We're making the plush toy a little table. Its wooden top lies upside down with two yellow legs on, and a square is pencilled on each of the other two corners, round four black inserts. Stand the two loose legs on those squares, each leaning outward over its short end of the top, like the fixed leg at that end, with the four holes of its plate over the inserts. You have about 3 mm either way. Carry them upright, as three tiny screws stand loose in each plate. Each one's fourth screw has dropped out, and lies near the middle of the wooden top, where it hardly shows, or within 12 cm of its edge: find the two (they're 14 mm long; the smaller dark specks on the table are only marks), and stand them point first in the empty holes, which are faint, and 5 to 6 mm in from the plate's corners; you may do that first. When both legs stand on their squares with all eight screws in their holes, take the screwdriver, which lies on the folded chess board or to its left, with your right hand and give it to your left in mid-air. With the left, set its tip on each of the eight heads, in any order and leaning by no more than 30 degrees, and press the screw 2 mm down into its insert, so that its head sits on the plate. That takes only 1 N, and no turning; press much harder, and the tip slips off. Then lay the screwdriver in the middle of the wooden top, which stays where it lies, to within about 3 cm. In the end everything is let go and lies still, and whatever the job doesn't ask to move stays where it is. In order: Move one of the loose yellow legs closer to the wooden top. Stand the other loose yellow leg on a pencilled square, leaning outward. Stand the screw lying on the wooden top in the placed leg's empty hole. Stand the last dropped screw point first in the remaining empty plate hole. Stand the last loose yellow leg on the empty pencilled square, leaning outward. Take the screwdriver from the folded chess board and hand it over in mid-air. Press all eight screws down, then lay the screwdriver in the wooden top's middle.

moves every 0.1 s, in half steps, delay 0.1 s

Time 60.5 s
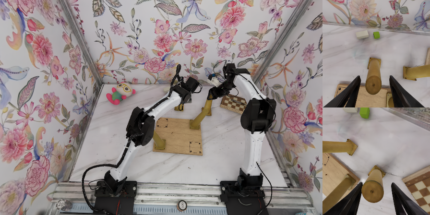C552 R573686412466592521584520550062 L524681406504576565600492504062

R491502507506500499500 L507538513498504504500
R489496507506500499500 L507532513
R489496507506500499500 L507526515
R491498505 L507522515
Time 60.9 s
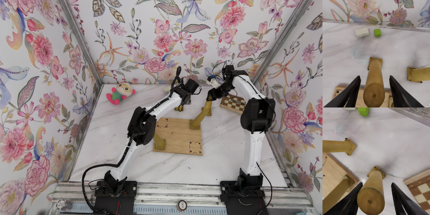C552 R573689412466592520584521550062 L524685407503577564600494504062

R493494505 L507520513
R495488508506500499500 L507518509
R495480510508500499500 L508520505
R495478510508500499500 L508520505498506502500
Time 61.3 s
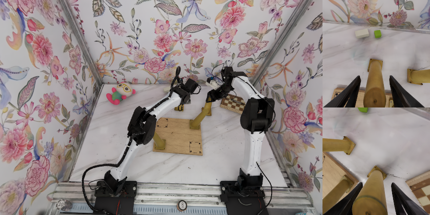C552 R573692411466592519584521549062 L524685409503576565600493504062

R495478510508500499500 L508520503498506502500
R495478510508500499500 L508522503496506502500
R495478510508500499500 L506518503
R497478510508500499500 L504510502
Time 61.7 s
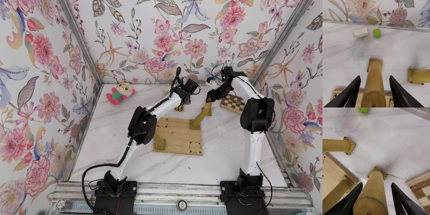C552 R572691412466592519584521550062 L524687409503577564600493503062

R499480508506500499500 L504498502
R503480506506500499500 L504490502
R503482506 L504490502
R502486502 L502490502
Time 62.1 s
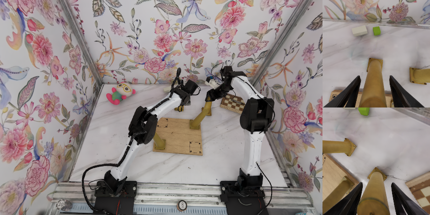C552 R572691412466592521584520550062 L524689409504578563600494501062

R502490502 L502492502
R502496500
hold
hold
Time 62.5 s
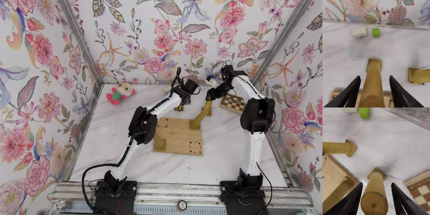C552 R572689413466591522584519550062 L525688409505577564600493501062

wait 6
L498502498
hold
hold
R500502498500500500465 L498502498500498500465
R500502498500500500465 L498502500500498500465
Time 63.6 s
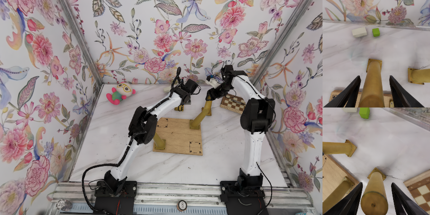C552 R572689413466591522584519550055 L525688409504577564600493501055

R500502498500500500481 L498502500500498500481
R500504498498500500494 L500502500500500500494
R500502500498500500494 L500502500500500500494
R500502500498500500493 L500502500500500500494
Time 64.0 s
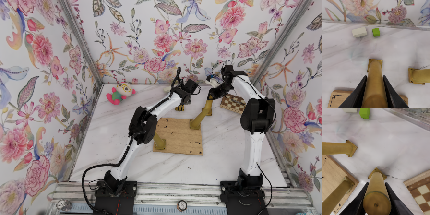C552 R572689413466591523584519550035 L525688409504577564600493501034

L500502500500500500504
R500502500498500500504
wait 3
R500502504500500500490
R500504504500500500504
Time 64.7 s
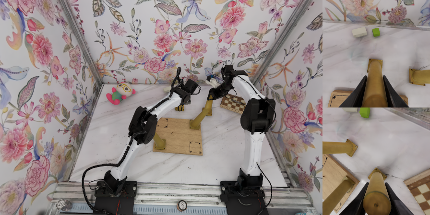C552 R572688412466592522584519550035 L525688409504577564600493501034

R500506502
R500508502
R500508502
R500508502
R500508502
R500508502
R500508502
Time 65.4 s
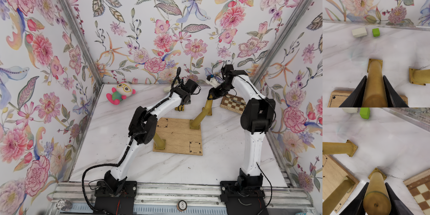C552 R572688413466592522584519550035 L525688409504577564600493501034

R500504500
hold
hold
hold
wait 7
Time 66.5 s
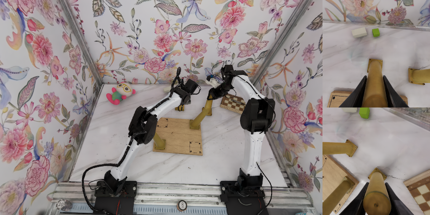C552 R572689413466592522584519550035 L525688409505577564600493501034

hold
R500482498504500500500 L498478496502500498500
R500462498508500501500 L498456496506502497500
R501448494510504501500 L497444492506510499500
R503434488510508501500 L497430488504518500500
R506428481504518500500 L497420486502532504500
R510426477500528502500 L495412485501544506500
